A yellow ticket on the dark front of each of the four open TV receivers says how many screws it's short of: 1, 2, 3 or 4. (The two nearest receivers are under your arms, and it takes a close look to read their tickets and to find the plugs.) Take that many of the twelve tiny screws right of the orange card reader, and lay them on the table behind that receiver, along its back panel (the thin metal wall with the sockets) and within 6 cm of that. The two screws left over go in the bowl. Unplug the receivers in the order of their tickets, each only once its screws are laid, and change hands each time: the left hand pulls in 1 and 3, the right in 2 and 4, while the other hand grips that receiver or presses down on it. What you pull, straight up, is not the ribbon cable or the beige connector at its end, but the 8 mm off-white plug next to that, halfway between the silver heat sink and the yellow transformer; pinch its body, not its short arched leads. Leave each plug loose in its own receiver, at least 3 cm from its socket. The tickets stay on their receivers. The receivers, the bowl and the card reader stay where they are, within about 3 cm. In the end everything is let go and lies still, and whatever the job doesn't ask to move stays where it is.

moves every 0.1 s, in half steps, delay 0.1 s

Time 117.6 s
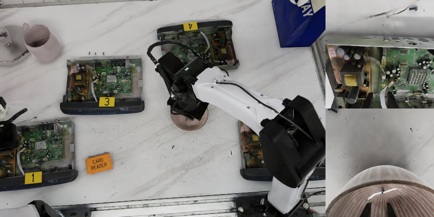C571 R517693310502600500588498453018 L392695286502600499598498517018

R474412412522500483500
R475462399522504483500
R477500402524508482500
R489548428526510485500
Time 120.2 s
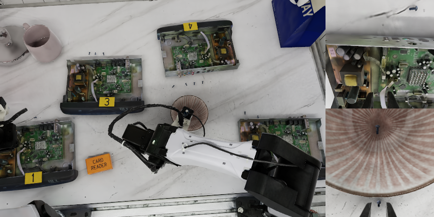C571 R508703289514595527589500454018 L392695286502600499598498517018

R499518496
R499518498
R497514500
R497512500
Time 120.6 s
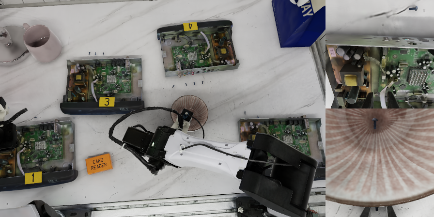C571 R508706288515595527589499454018 L392695286502600499598498517018

R496506501
R498504501
hold
hold
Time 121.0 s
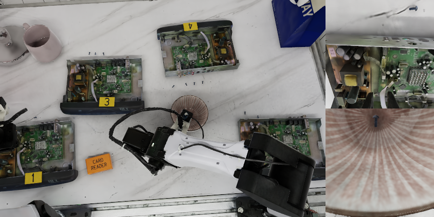C571 R508707288514595527589500454018 L392695286502600499598498517018

hold
R500500500497500500482
R500500500497500500482
R502500499497500500495
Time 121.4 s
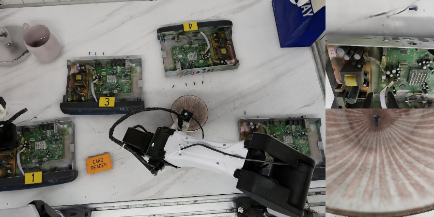C571 R508707288514595527589500454004 L392695286502600499598498517018

hold
hold
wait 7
R499492498
R499484498
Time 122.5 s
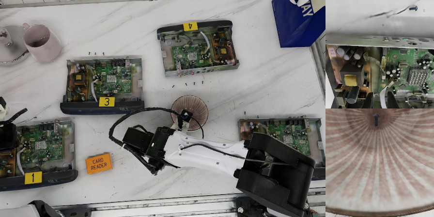C571 R508707288514595526589499454004 L392695286502600499598498517018

R498466501
R495448504498498501497
R497418510494496505497
R500392513489494506497
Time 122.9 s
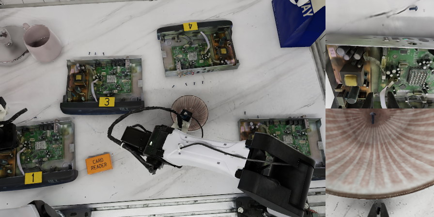C571 R507703287516596522589495455004 L392695286502600499598498517018

R516376531486494508497
R531374544483492508497
R553406565480488507497
R567438577480486507497
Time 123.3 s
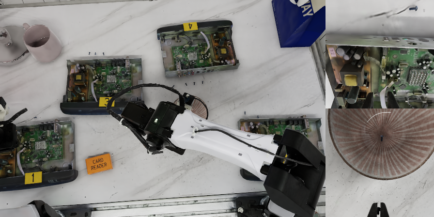C571 R509687295511598514589496455004 L392695286502600499598498517018

R567478580480482507497
R555500577483480510497
R533530560488478517497
R515556546490478517497
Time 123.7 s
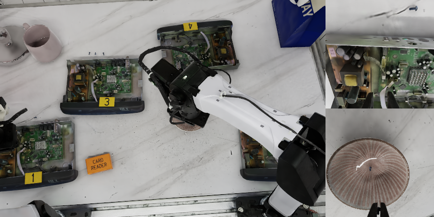C571 R522687307507600501591494459004 L392695286502600499598498517018

R499570528495480516497
R489570518496484515497
R483556518502490513497
R484544522507494512497
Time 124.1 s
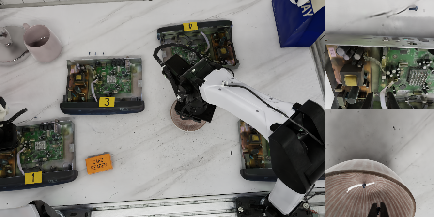C571 R523697308504600495594495465004 L392695286502600499598498517018

R488532521510498510497
R492526519509498508497
R492518519509500506497
R494514519508500504497
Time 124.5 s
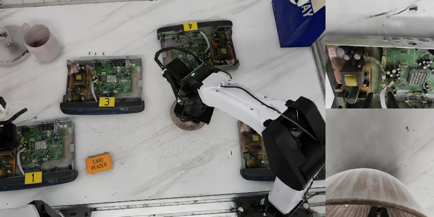C571 R522701308501600496594497467004 L392695286502600499598498517018

R496510518507500502497
R498506514507500502497
R500504513507500502497
R498502514507500502497
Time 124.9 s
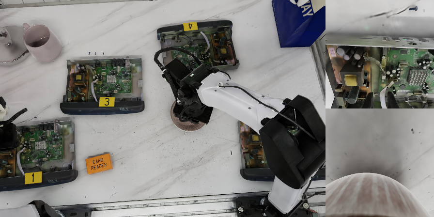C571 R521702308501600496594498467004 L392695286502600499598498517018

R500502513507500502497
R500502513507500502497
R502500509
R500498507
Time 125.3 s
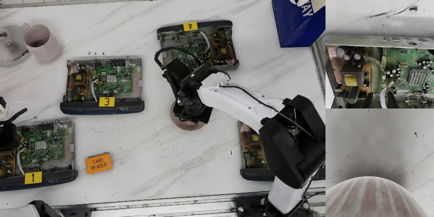C571 R521703309500600497594499467004 L392695286502600499598498517018

R501496504
R501494504
R501496502
R501494502
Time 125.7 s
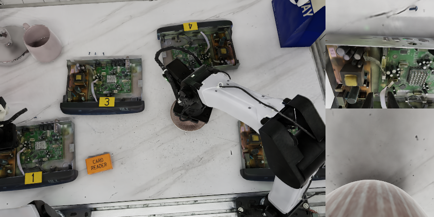C571 R521703310500600498594500467004 L392695286502600499598498517018

R500494500
R500496500
R500496500
R500496500
R500496500
R500496500
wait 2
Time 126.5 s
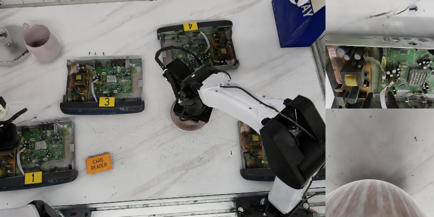C571 R521702310500600499594500467004 L392695286502600499598498517018

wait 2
R502500499499500498514 L503508500500506500500
R502500499499500498512 L508516501500510500500
R502500499500500500509 L508524501500510500500
L510532497499510498500
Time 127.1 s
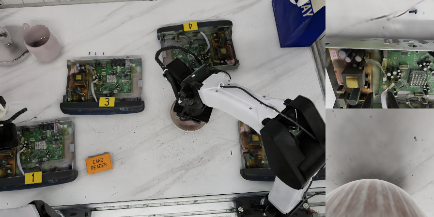C571 R521702310500600499594500467016 L391696287501600501599499516018

R499480498 L511534492496506498500
R499460498 L511532492496506498500
R483434498504498505500 L510522493
R466414498508494511500 L511516492
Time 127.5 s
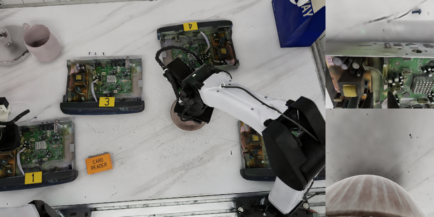C571 R522699310500600499594500467016 L391699287501600501599499515018

R430396490513488520500 L511512492
R403388480515484526500 L513512490
R364406469514480532500 L514512489496504498500
R343430463511480534500 L514512489495504496500
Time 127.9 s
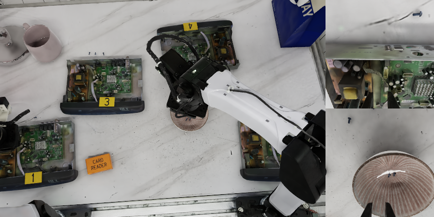C571 R509682309488599508596513476016 L391699288501600501599499514018

R329464461507482537500 L512510489
R319488465505482536500 L506504495
R310510469505484536500 L504504495
R305516473506484538500 L503502498
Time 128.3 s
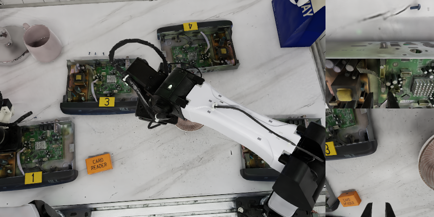C571 R486677302473596511595528489016 L393700287502600500599499513018

R301508474507484540500 L502502496
R299500475509484543500
R302496475509484543500
R308498473509484543500
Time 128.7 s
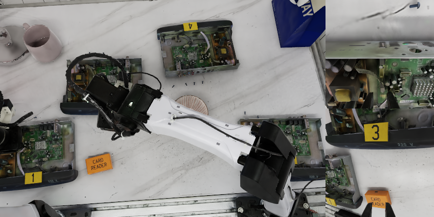C571 R459678298457590512590543500016 L393701287502600499599498513018

R314506471508484541500
R317512472507482540500
R326530470505482541500
R333546470505480541500
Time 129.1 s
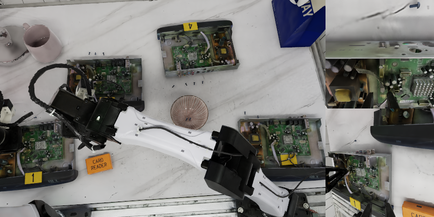C571 R434680294442581512582557510016 L393701287502600499599498513018

R358562471503480538500
R375564473502480536500
R402550479502482533500
R420530483503484530500
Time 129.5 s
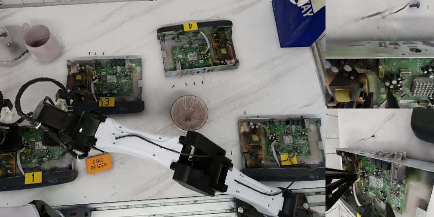C571 R419692292434574508575565515016 L393701286502600499599498513018

R435510483505486526500
R444498485502488523500
R452496483503490520500
R460500483502492516500
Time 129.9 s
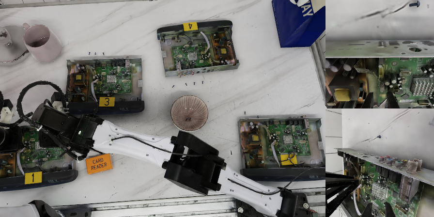C571 R415693292429570507570569518016 L393701286502600499599498513018

R467508482501492512500
R470510483500492510500
R470510483500492510500
R472512483500492510500
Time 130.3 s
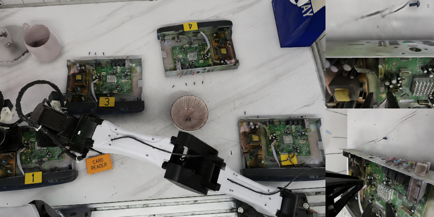C571 R413692292428569507568571518016 L393701286502600499599498513018

R478514484500494507500
R483508488500496507500
R491498494
R494492502
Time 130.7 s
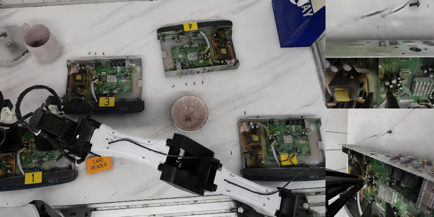C571 R410695289425566505566573520016 L393701286502600499599498513018

R501496504
R505500504
R505504504
R507504502
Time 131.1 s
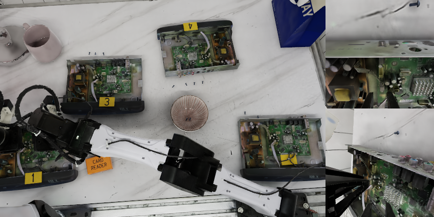C571 R410694289424565505564574521016 L393701286502600499599498513018

R507502502
R504500502
R501494502
R500490500
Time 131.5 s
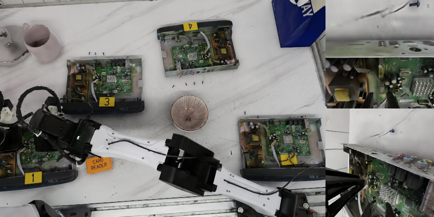C571 R410695289425566505565573520016 L393701286502600499599498513018

R500490500
R501490502
R500490500
R500492500
R500492500
R500492500
R500492500
R493500498500500500485 L501506502
R486508495500500500485 L504510502
R481514494 L504514502
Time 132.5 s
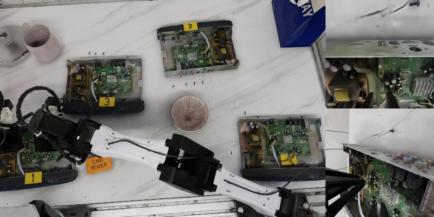C571 R410694289425566505565573521000 L393701286502600498599498513018

R479530496 L500516507
R487562492498500494500 L497512510
R496588491497500490500 L497506512505498504500
R504598489496500485500 L497502512505498504500
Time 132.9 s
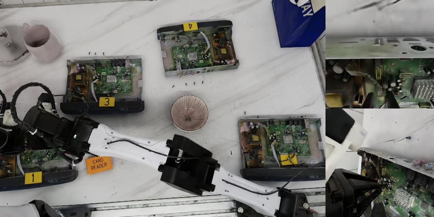C571 R407692289423563505563575521000 L394703285503600497599497512018

R507592492496502485500 L497500512505498504500
R511592492496502485500 L496500511505498504500
R516596491497502482500 L496498511505498504500
R518600491496502481500 L497498510
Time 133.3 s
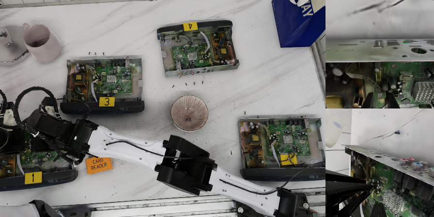C571 R408697289425565505565573521000 L394704286503600498599498513018

R517590492497502482500 L498498507
R518590491497502482500 L498498504
R518588491497502482500
R518588491497502482500
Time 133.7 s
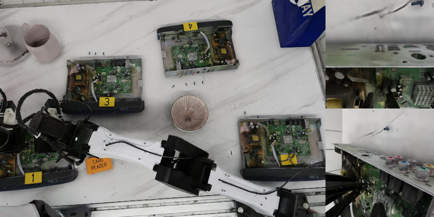C571 R409701289426567504567572520000 L393704287502600499599498513018

R518588491497502482500
R520590490497502482500
R523596490496502481500
R523598490496502481500
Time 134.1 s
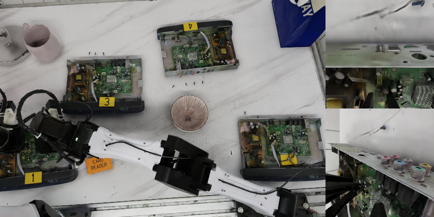C571 R409701289426568505567572520000 L393704286502600499599498513018

R523596490494502479500
R523596490494502479500
R523596490494502479500
R523596490494502479500
R524596489494502479500
R523594490494502479500
R523594490494502479500
R524594489496502478500
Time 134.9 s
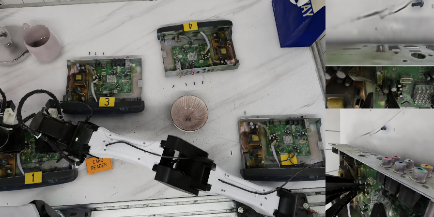C571 R409701289426567505566572520000 L393703287501600499599499513018

R527594490496500478500
R527594490496500478500
R527594490496500478500
R527594490496500478500 L500500500499500498482
R527594490496500478500 L500500500499500498482
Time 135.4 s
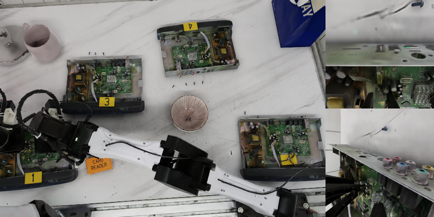C571 R408701289426567505566572520000 L394703286502600499599498513006

R527594490496500478500 L498500501500500500494
R527594490496500478500
R527592490496500478500
R527594490496500478500
R527594490496500478500
R527594490496500478500
R527594490496500478500
R527594490496500478500
R527592490496500478500
R527594490496500478500
R527594490496500478500
R527594490496500478500
R542620486494502469500 L498496501
R555648484493502463500 L498494501
R570674480491502454500 L498488501
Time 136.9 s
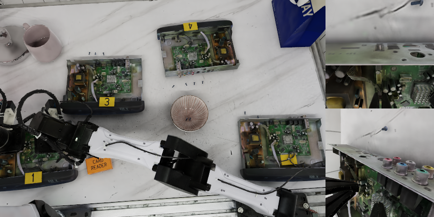C571 R408701289426567505566572520000 L394703286502600499599498513004

R585700477489502446500 L500480503
R600724473486502438500 L500472503
R613750471486502431500 L500466503
R613748471486502431500 L500468500
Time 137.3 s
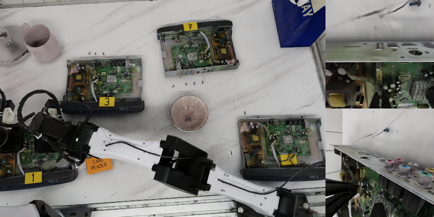C571 R408701289425566505565573520000 L393701287502600499599498513004

R613746471486502431500 L502474496
R614746470486502431500 L502482493
R614744470485502429500 L502488496
R614746470485502429500 L502490499
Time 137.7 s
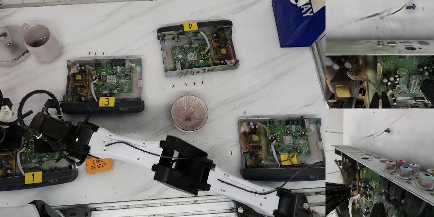C571 R407701289424565505565574520000 L393699287502600499599498513004

R614746470485502429500 L502490499
R617746470485502429500 L502490499
R617746470485502429500 L500490500
R619746469485502429500 L498494501
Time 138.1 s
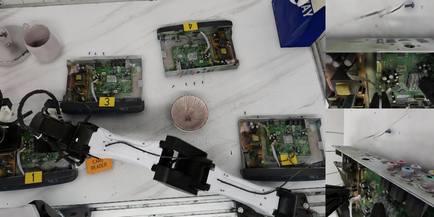C571 R407701290424565506564574520000 L393698286502600499599498513004

R618746467485502429500
R617744470485502429500
R616740468485502429500
R619744469485502429500
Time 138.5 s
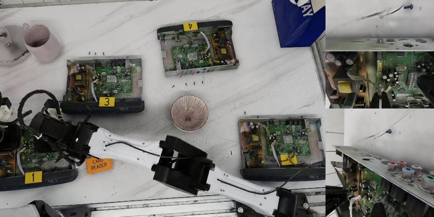C571 R407701290424564506564574521000 L393698287502600499599498513004

R619746469483502428500
R619744469485502429500
R617742470485502429500
R619746469483502428500
R617740470485502429500
R619746469483502428500
R589682476489502446500
R560618483493500463500
R530558493496500481500
R502498499499500496500
R510484497
R522472496
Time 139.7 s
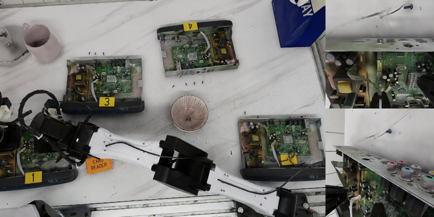C571 R407701289424565505565574520000 L393698287502600499599498513004

R536462498502502493500
R549448499504504489500
R567434503509508486500
R575416507513510488500
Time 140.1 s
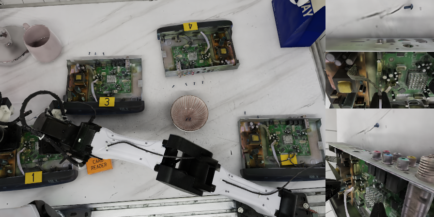C571 R415702288430572506571568518000 L393698287502600499599498513004

R586400508514508492500 L513492498
R588388511515508496500 L525484496
R594398515512506499500 L558484487
R599418516508504497500 L587488480
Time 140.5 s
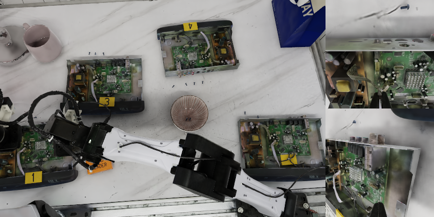C571 R430694287438578510578560518000 L396696287501600500599499512004

R612440516505504494500 L606496468
R621454522503506490500 L609504459495494496497
R628456522503504490500 L590510463495490496497
R626454518503504490500 L573514468495488496497
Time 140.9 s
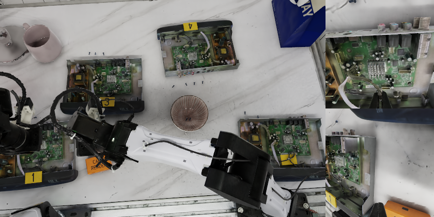C571 R450692287447584511584552515000 L413695285500600502600500507004

R632454516503502490500 L548526474494486499497
R636458511503502490500 L530538480494486499497
R644464510500502487500 L515542486497488500497
R648468507499502486500 L506540495500490500497
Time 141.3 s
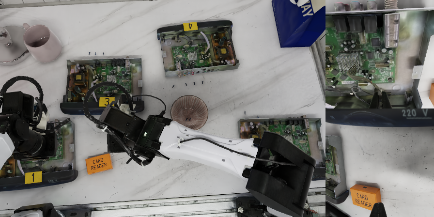C571 R473690289455589512589544511000 L419698282501600499599499510004

R650470508498502484500 L503536500
R655474504498500484500 L503532500
R657478500497500482500 L503526500
R660482498496498481500 L503522498
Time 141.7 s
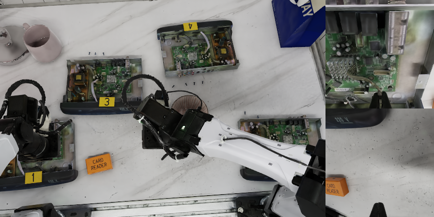C571 R498688291465593512594535507000 L419702282501600500599499512004

R659484496496498481500 L504518495
R662488494494498479500 L502514493
R660490490494496479500 L504514492
R656492488493496478500 L504512492
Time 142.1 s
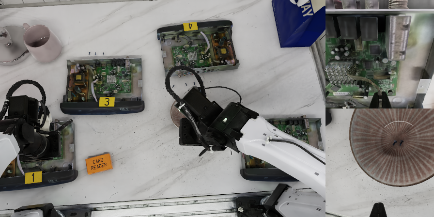C571 R523686292475596511597525502000 L419702283501600501599499513004

R648492487494494479500 L504512492
R642494486494492479500 L504510492
R639494486494492479500 L502506496
R636496486494492479500
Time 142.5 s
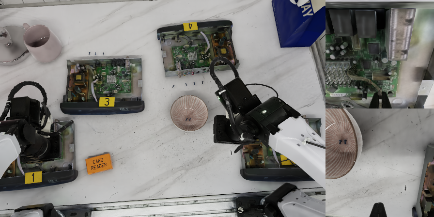C571 R546686292485599508599515497000 L419704281501600500599499513004

R629500486496490481500
R624504485496490481500
R612512486495488484500
R600518488495488484500
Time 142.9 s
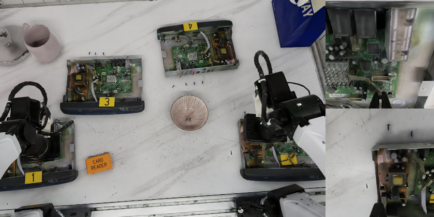C571 R566687293494600505600506494000 L419704282501600500599499513004

R584526489493486488500
R571530492491488492500
R552528496492488496500
R537524500496490498500
